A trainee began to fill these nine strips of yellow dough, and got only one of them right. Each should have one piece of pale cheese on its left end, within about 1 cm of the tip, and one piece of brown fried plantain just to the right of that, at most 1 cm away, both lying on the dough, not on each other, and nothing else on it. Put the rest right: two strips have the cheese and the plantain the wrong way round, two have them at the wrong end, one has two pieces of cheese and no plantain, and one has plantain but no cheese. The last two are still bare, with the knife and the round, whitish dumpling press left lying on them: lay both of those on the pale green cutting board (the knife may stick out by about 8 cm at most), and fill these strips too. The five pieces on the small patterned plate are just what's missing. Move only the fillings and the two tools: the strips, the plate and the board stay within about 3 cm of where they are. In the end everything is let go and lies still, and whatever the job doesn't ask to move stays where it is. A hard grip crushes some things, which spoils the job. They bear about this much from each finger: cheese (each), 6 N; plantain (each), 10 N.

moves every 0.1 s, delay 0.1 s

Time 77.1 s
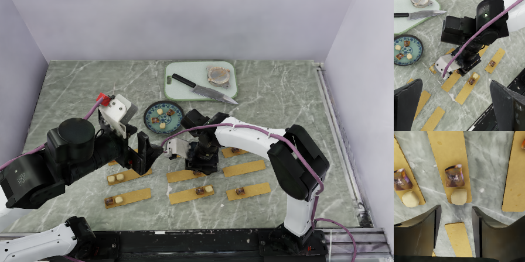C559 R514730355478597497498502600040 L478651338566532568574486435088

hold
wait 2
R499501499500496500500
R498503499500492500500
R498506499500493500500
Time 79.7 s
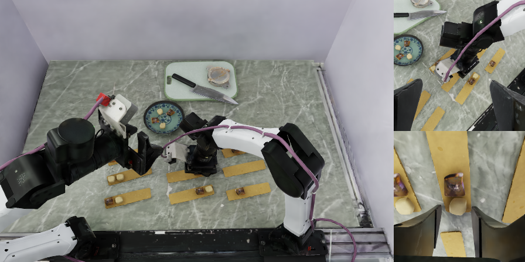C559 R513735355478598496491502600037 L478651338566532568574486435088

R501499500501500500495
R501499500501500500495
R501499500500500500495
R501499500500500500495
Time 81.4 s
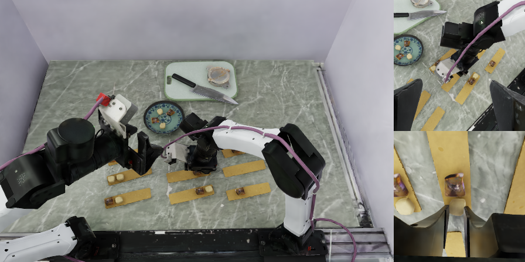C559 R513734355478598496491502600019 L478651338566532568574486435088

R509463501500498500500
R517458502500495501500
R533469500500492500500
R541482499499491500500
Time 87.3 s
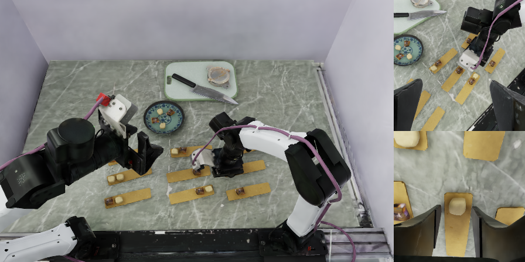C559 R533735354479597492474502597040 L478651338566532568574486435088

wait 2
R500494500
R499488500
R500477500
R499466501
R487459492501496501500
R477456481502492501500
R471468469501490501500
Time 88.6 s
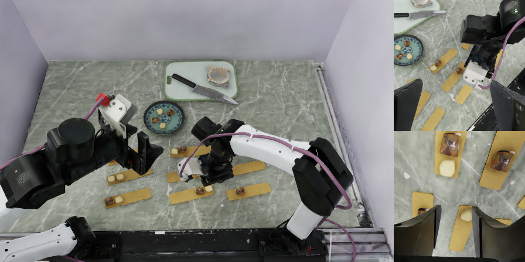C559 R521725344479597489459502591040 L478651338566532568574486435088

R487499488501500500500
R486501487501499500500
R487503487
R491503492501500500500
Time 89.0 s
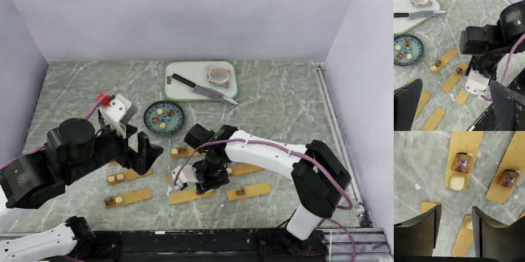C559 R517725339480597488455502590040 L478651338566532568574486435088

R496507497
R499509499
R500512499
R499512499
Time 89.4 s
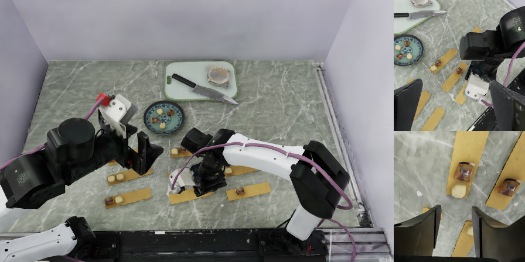C559 R516726338480597488455502589040 L478651338566532568574486435088

R499511500
R498509500
R498506500
R498504500
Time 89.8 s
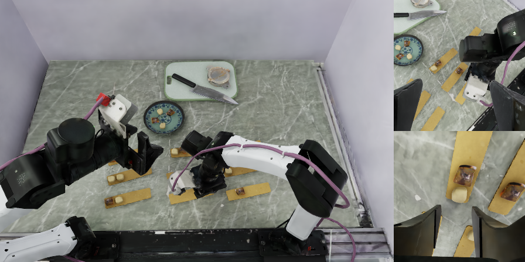C559 R516729338480597488456502590040 L478651338566532568574486435088

R499502500
R500502499
R500502499
R500502499
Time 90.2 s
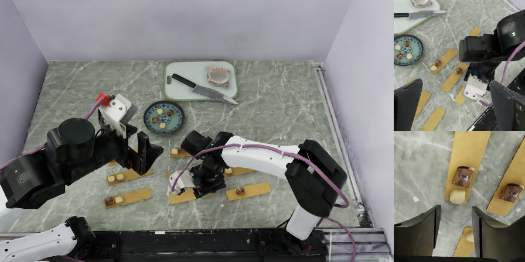C559 R516729338479597488456501590040 L478651338566532568574486435088

R500502499
hold
hold
hold
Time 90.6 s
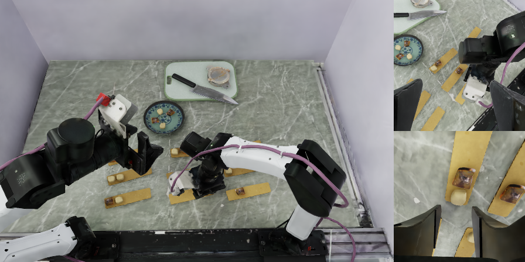C559 R516730338480597489457502590040 L478651338566532568574486435088

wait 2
R500504500500501500500
R500507500
R500509500499502500500
R499509501500502500500
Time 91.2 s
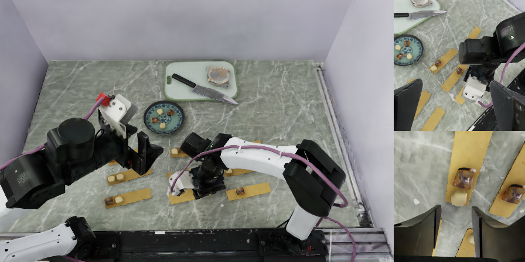C559 R516731338481597489458502591040 L478651338566532568574486435088

R498509501500503500500
R498509501500503501500
R498506501
R498503501
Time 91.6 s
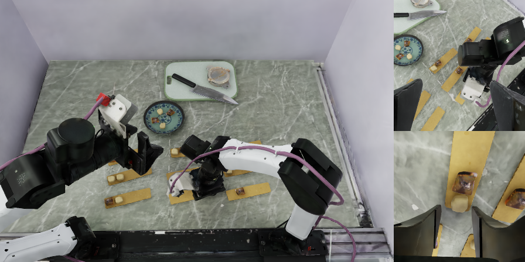C559 R516734338481598489460503592040 L478651338566532568574486435088

R497500502
R498499502
hold
hold
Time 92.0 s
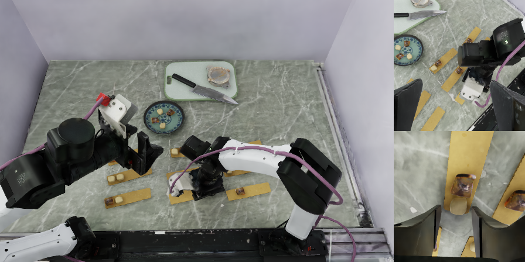C559 R516735338480597489461502592040 L478651338566532568574486435088

hold
R499499500500500500495
R499499500500500500495
R499499500500500500495
R500499500500500500495
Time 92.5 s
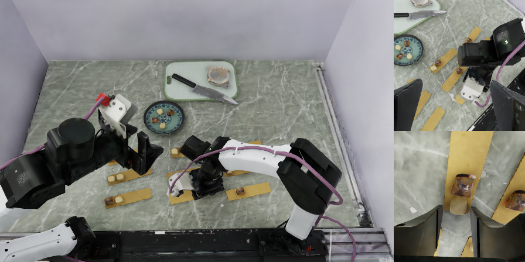C559 R516735338480597489461502592036 L478651338566532568574486435088

R500499500500500500495
R499499500500500500495
R499499500500500500495
R500499500500500500495
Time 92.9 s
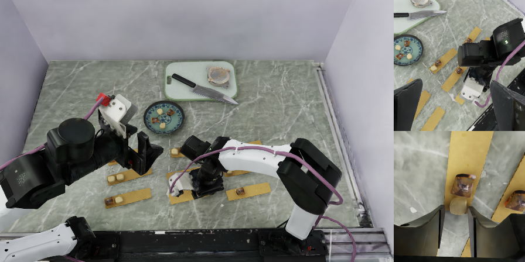C559 R516735338480597489461502592029 L478651338566532568574486435088

R500499500500500500495
R500499500500500500495
R500499500500500500495
R500499500500500500495
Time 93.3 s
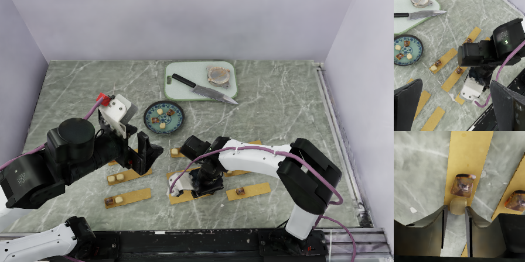C559 R516735338480597489461502592023 L478651338566532568574486435088

hold
hold
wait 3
R500493500
R499486500
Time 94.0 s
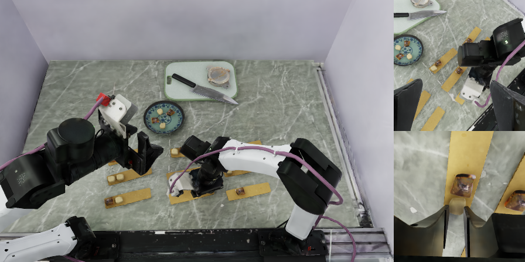C559 R516735338480597489461502592019 L478651338566532568574486435088

R500473500500501500500
R501463500501502501500
R517466496501506501500
R533472492501509501500
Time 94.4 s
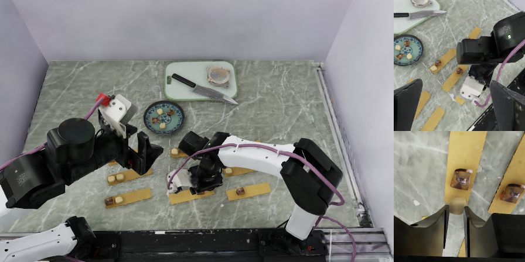C559 R515727338480597490462502592019 L478651338566532568574486435088

R543482489500512500500
R539494490499510498500
R534505491498509497500
R527511493499507498500
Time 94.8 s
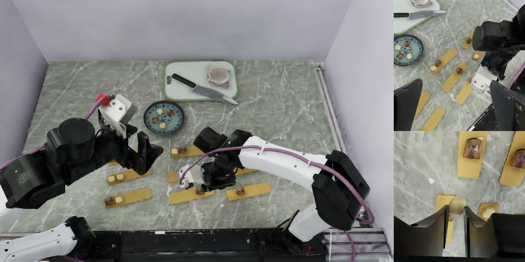C559 R524722336477597492470501595019 L478651338566532568574486435088

R527514494499507498500
R522510496501506500500
R515507500502505501500
R508508501503503502500
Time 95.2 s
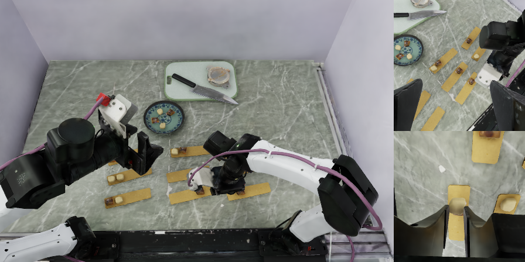C559 R532725333480598490476505597019 L478651338566532568574486435088

R504510503503502501500
R502512503503502501500
R502512503503501501500
R502513503
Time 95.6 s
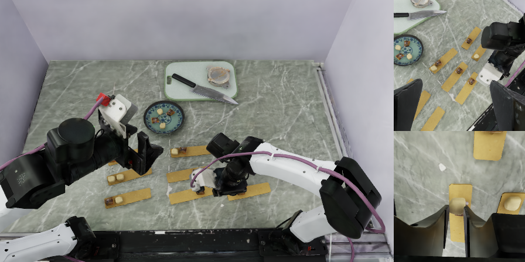C559 R533727333479597492478504597019 L478651338566532568574486435088

R502512502
R502510503
R502508502
R502507502
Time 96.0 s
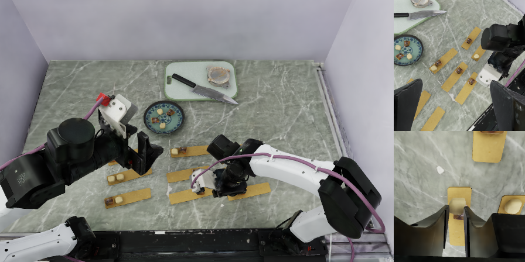C559 R533728333478597493478502597019 L478651338566532568574486435088

R503507501
R504507501
R504507501
R503506501
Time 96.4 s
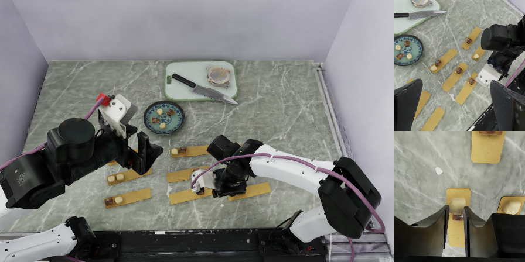C559 R533729334478597493478502597019 L478651338566532568574486435088

R502503502
R500502502
R501501501
hold
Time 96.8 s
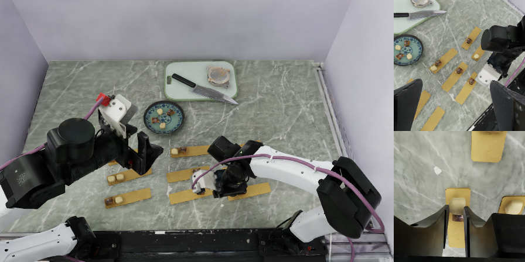C559 R533730334478597494478501598019 L478651338566532568574486435088

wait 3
R501503499
R502506500
R502509500
R501509501
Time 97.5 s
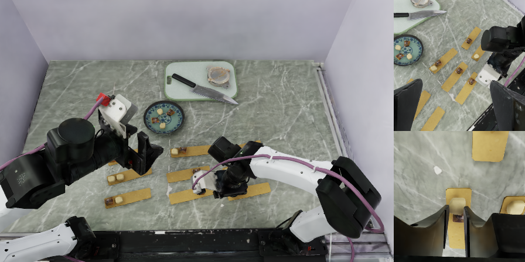C559 R534731334479598494479502598019 L478651338566532568574486435088

R500509502
R499508503
R499505503
R498502502
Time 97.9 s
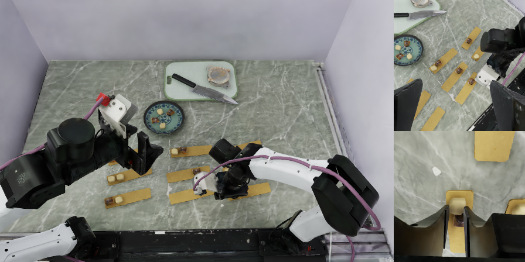C559 R535734334480598493480503598019 L478651338566532568574486435088

R497500502
R498500502
R498500501
hold
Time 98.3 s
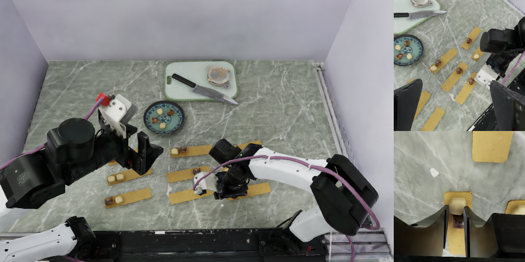C559 R535734334479598494480502598019 L478651338566532568574486435088

hold
hold
hold
hold
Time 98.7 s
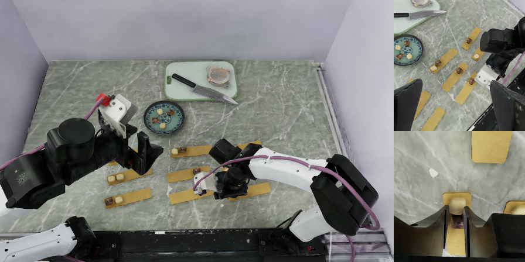C559 R534734334479598494479501598019 L478651338566532568574486435088

R500500499499500500522
R500500499499500500522
R500500499499500500516
hold
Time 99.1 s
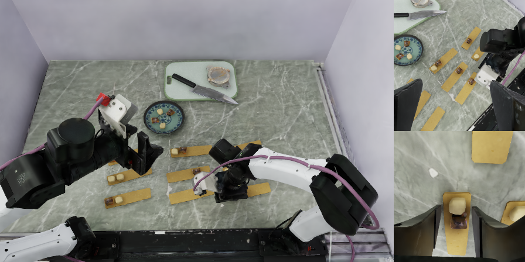C559 R534735334479598494478502598040 L478651338566532568574486435088

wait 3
R499493500
R499487500
R499476500
R497465501
R483463503
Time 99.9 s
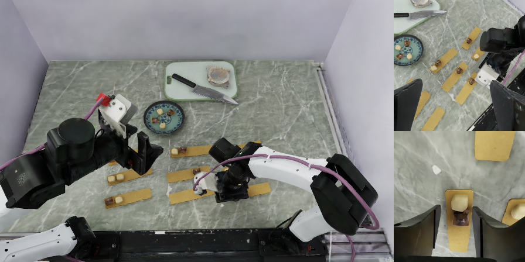C559 R535733334480598492478503598041 L478651338566532568574486435088

R471466502
R467475500
R463487497
R463496498498503498500
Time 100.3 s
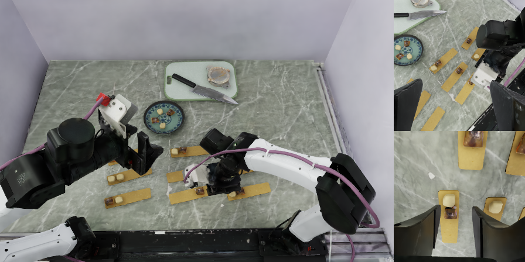C559 R525723336478597493476501597041 L478651338566532568574486435088

R461498500499503499500
R470497501500503500500
R474498503502504501500
R476500504502504501500
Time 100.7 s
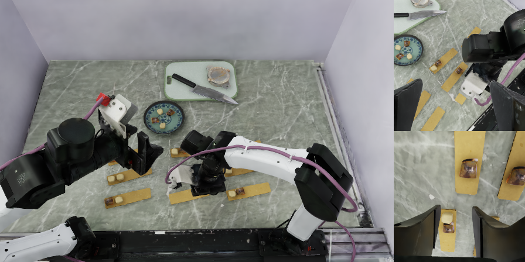C559 R516724335480598491476504597041 L478651338566532568574486435088

R474501505503503501500
R474502505503502502500
R480499506504502502500
R485499506504503502500
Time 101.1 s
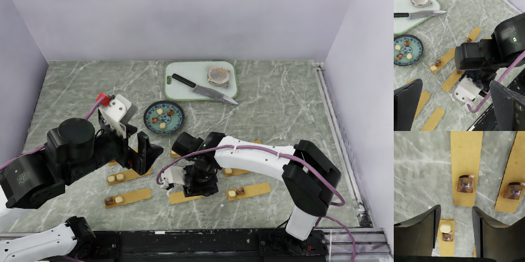C559 R511727335481598490476506597041 L478651338566532568574486435088

R489501506504503502500
R491503506504502502500
R492505505504502502500
R494507504503502501500
